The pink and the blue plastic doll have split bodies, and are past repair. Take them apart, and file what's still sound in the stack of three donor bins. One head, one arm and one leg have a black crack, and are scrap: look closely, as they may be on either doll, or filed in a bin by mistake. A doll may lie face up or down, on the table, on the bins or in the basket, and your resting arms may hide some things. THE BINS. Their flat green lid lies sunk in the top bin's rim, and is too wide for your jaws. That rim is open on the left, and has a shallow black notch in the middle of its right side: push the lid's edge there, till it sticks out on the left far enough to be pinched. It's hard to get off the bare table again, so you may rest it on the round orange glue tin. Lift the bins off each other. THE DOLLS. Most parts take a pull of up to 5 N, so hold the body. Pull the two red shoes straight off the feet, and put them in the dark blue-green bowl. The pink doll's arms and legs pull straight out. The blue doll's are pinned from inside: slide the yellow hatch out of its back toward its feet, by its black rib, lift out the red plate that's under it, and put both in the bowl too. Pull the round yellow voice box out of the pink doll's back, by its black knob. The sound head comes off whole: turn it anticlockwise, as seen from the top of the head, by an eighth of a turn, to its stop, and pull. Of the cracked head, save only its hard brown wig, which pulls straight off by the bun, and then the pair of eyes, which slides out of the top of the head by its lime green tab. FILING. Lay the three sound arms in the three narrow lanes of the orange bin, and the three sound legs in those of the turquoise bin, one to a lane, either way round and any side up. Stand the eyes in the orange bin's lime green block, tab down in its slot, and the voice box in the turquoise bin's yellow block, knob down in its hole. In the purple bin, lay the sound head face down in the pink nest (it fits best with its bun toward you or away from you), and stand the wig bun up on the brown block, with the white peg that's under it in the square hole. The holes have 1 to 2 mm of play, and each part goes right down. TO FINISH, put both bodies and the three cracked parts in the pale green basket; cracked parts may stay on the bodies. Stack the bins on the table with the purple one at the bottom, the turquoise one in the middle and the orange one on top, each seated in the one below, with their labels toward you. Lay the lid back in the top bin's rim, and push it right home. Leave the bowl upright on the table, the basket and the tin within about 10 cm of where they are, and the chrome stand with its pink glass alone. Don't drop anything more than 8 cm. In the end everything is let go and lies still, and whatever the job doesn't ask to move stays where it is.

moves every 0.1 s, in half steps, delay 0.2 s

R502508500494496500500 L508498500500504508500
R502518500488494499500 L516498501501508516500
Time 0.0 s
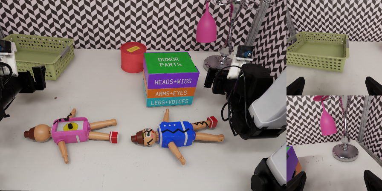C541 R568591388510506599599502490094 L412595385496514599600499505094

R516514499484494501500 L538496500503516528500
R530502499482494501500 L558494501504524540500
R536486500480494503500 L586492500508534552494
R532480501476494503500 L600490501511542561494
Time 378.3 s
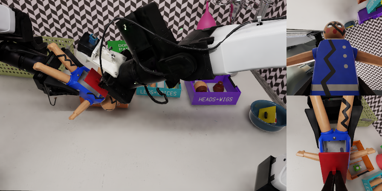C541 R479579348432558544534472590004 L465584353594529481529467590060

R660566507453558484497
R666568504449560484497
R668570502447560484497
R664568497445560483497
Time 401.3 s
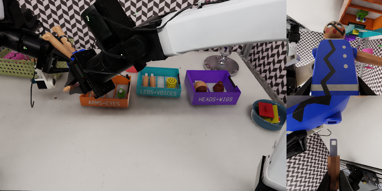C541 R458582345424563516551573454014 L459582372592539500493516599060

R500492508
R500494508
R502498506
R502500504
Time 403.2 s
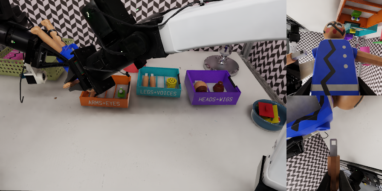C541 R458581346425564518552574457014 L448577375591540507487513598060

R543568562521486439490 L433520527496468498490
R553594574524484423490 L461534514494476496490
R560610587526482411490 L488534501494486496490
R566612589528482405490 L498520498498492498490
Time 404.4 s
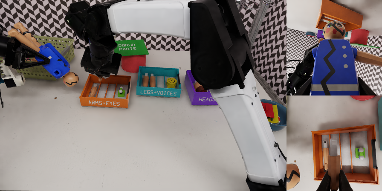C541 R471603386490588547599514494014 L434583380588540525466516593060

R526556503499500476490
R520548499497500482490
R518548497495502484490
R516550495495502486490
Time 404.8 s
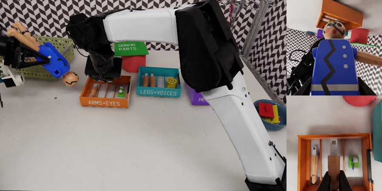C541 R473607388497587549600506497014 L434582380588540526466515593060

R516550495495502486490
R514550495495502486490
R514544495495502488490
R510532492494500490490
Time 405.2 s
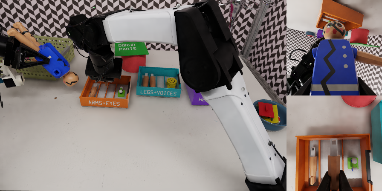C541 R473609388499587549600503496014 L434582380588540526466515593060

R508512492496500494490
R506502494
R504500496
R502500496
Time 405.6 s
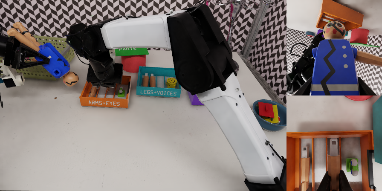C541 R475613388502588548600499496014 L434582380588540526466515593060

hold
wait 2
R494504498502498502490
R486510497
R486522497
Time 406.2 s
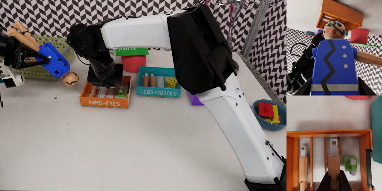C541 R475613388503588547600499496014 L434582380588540526466515593060

R488528501
R492536500
R492536500
R490526502
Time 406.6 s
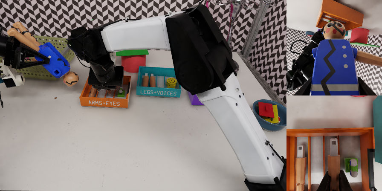C541 R476617387504588547600498496014 L434582380588540526466515593060

R488518503
R488514503
R488508503
R488506503
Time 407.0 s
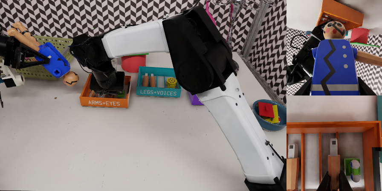C541 R476620387504588547600498496014 L434582380588540526466515593060

R490506502
R492506500
R492506500
R492506500500500500514
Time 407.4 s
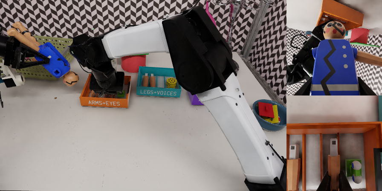C541 R475620387503588548600499496014 L434582380588540526466515593060

R494506500500500500508
R494502500500500500506
hold
R496502500
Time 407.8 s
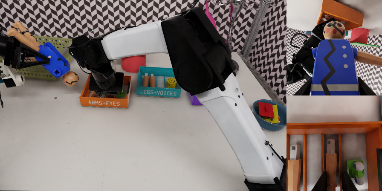C541 R475620387503587548600499496022 L434582380588540526466515593060

R496502500
R496502500
R496502500
R496502500
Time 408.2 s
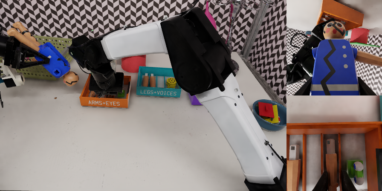C541 R475620387503588548600498496022 L434582380588540526466515593060

R496502500
R496502500
R496502500
hold
R496500500
R496500500
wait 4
R498496498 L500494498506504500490
R500494496 L502486494512508501490
R504482494498500500500 L502480492526514503490
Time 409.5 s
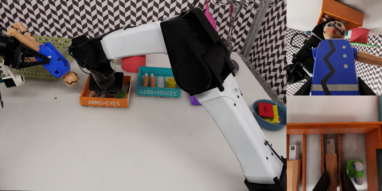C541 R475620387504588548600498496022 L434582380588540526466515593060

R506470492 L502472494538518506490
R508454492496500498500 L502470494554524506490
R510440490494500496500 L502470494564526509490
R519424487492502494500 L504476490570530509490
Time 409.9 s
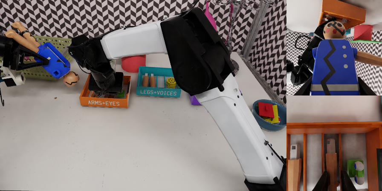C541 R474620387502588547600499497022 L435580378589538524474502596060

R527422479490504492500 L504480490576532511490
R538410468482508497500 L507484488578534512490
R540396460476512503500 L507488488580534510490
R542370458469520521509 L508494490580534510490
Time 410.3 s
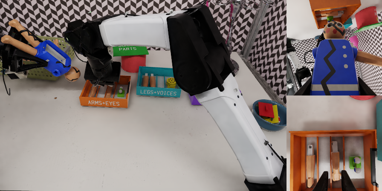C541 R472609387499590545600502496022 L436579376591535521490469595060

R544348458464526534509 L512500491580534510490
R556352458456534546511 L516506493580536510490
R564352459452540554506 L518514493580536512490
R564368449445540560509 L524522493580538512490
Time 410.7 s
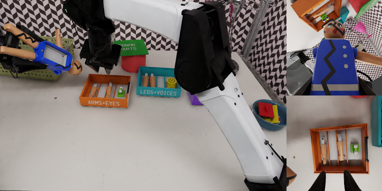C541 R471590384485593533597520486033 L437577374593532519507435576060

R559372441443540563506 L528526493580538512490
R551382436443538565509 L534534494582538512490
R547396436441536563507 L538540496584538512490
R537426442445532558508 L550544500586538512490
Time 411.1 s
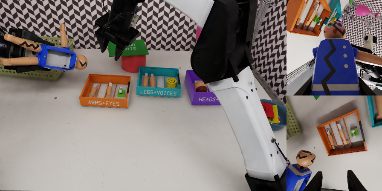C541 R479576381462592513582540458044 L441579372594532514523413543060

R528446451450530554505 L558542507587538514490
R514474453460524542500 L572540507582534512490
R504486458470518533500 L578534510576530511490
R494484466485510523500 L580526508564522509490
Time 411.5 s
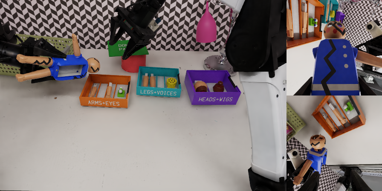C541 R484574374443582496563540433051 L450586370594532507532405506060

R493478476493506518500 L576522511552516508490
R499464484501502512500 L563520515538508506490
R507458484506502508500 L551518520528502505490
R513456485506502506500 L535514524524498507490
